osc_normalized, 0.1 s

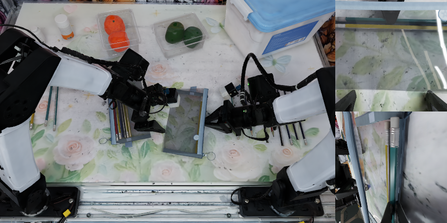R 227 -135 14, 15 81 -57, -10 -57 -82, 6. L 245 -9 14, -11 -68 -72, -99 16 0, 90. Camera -119 -8 704, 48 -2 -88, 0 -100 2

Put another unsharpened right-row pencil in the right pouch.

[-0.003, 0.001, -0.002, 0.000, 0.000, 0.000, 1.00, 0.000, 0.000, 0.000, 0.000, 0.000, 0.000, -0.92]
